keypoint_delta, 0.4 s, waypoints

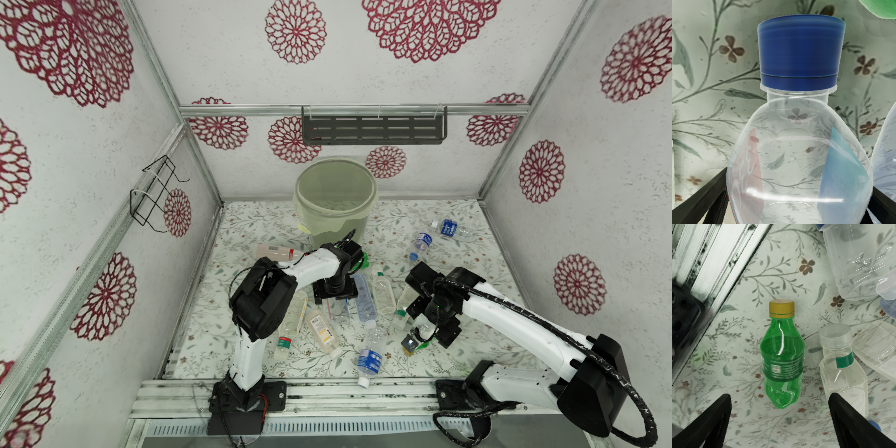R 247 772 266, 0 100 0, -65 0 76, 82. L -8 861 391, -1 100 -2, 98 1 18, 87. Camera 892, 0 77 64, 100 1 0

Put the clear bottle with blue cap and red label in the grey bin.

R503530502496500504502499497 L500500500459500492542500508
